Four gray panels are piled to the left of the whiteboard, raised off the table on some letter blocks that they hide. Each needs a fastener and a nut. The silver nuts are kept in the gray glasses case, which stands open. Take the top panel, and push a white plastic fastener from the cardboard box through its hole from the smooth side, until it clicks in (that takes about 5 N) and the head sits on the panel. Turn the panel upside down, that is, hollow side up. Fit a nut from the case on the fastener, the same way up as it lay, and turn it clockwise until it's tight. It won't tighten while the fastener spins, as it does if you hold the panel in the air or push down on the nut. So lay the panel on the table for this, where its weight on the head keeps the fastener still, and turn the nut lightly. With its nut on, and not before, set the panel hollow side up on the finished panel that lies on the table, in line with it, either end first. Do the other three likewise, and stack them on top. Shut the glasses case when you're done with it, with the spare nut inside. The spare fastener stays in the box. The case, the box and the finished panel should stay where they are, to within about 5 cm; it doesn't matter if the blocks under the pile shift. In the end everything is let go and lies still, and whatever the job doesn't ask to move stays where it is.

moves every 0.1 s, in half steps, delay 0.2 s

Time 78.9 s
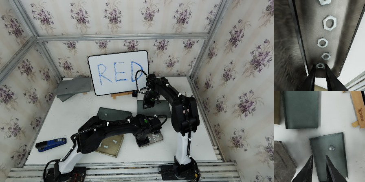C549 R509695378464593504514502599028 L504717328497600507533507406020

L497496497498500501495
L497496497498500501495
L497496497498500501505
L497498497
L497496497
L497498497
L497496497
L497496497
L497498497
L497498497
L497498497
L497498497
L497498497
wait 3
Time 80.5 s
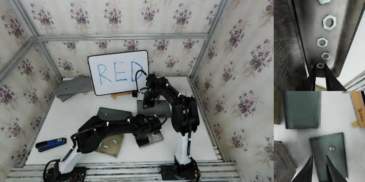C549 R509695378464593504514502599028 L504717328497600506533507406017

hold
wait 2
L487456495499500507500
L474416489495500513500
L479374496499496507500
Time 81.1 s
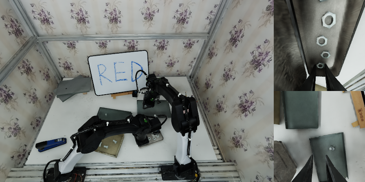C549 R509695378464593504514502599028 L503717327495600505533506406017

L492350506505494496500
L483356522512484482500
L472370536515474474500
L454406550515466474500
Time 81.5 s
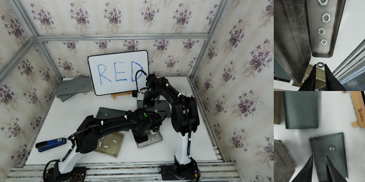C549 R509695378464593504514502599028 L500705326490600502533505406017

L448440561514464477500
L459470557514470481500
L468488562515472480500
L472492566517474478500
